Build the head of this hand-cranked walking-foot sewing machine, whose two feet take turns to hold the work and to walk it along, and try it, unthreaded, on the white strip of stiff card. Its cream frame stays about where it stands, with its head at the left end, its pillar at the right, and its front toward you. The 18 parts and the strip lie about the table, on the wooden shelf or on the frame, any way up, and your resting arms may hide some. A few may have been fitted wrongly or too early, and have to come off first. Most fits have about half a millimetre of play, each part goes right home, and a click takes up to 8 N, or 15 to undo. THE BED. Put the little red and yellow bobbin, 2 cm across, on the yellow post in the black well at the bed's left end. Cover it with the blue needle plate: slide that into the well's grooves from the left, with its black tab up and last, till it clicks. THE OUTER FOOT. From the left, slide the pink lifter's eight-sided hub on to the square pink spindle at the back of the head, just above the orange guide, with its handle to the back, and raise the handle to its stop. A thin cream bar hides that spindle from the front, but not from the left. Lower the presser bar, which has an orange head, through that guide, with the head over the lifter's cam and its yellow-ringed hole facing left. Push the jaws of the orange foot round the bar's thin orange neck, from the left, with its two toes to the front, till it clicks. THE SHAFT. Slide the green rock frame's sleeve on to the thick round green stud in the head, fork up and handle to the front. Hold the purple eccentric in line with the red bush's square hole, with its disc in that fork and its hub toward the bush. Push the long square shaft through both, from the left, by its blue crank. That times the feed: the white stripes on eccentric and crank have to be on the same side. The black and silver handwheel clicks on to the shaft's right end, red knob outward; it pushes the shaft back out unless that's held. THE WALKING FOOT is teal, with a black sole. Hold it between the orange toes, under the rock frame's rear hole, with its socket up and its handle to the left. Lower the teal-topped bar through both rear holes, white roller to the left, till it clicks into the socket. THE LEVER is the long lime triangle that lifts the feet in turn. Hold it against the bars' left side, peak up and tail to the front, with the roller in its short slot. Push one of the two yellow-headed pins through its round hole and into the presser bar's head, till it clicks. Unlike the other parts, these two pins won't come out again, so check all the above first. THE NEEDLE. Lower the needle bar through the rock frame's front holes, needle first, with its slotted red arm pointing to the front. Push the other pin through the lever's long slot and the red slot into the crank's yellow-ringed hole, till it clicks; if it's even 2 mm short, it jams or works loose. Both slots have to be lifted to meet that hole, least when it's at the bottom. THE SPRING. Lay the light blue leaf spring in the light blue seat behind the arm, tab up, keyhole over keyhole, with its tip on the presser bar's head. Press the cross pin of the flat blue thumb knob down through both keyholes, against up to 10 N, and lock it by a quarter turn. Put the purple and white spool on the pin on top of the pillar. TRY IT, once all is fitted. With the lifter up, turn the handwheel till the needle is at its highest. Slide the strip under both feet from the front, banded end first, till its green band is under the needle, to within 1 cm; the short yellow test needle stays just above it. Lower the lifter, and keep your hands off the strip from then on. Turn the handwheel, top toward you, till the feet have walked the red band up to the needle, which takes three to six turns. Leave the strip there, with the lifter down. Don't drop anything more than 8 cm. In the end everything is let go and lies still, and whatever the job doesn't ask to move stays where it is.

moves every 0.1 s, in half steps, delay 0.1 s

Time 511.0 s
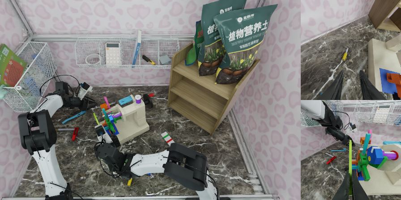C550 R444679352451515586586494551006 L423693409567559545567479429034

R500510498 L517542538535530502500
R502514500 L520534533533528502500
R502512500 L521526535533526502500
R500508500 L520520531531524500500
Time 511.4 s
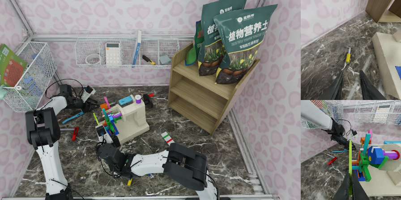C550 R444679352449514585586497552006 L424702413570557543559487420034

L519516525526520499500
L515512524522516498500
L514510522520514496500
L514508522518514497500
